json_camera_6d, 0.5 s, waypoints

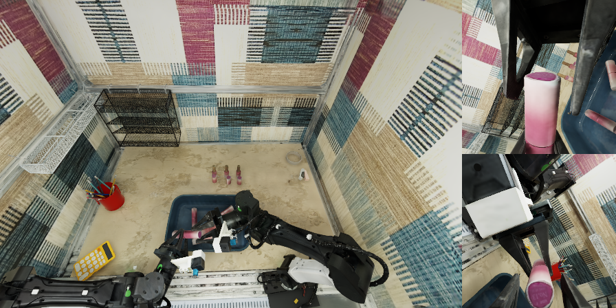R -106 257 647, -94 30 -18, -25 -93 -25, 44. L -160 267 666, 28 -66 69, 33 75 58, 24. Camera 911, 2 -66 -75
{"right": {"position": [-0.106, 0.257, 0.647], "rotation": [0.241, 0.190, -0.952, -0.255, -0.934, -0.251], "gripper": 0.044}, "left": {"position": [-0.160, 0.267, 0.666], "rotation": [0.901, -0.065, -0.429, 0.329, 0.747, 0.578], "gripper": 0.024}}

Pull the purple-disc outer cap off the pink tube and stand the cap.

{"right": {"position": [-0.106, 0.258, 0.649], "rotation": [0.230, 0.186, -0.955, -0.249, -0.938, -0.242], "gripper": 0.044}, "left": {"position": [-0.161, 0.268, 0.666], "rotation": [0.902, -0.062, -0.427, 0.325, 0.747, 0.580], "gripper": 0.000}}
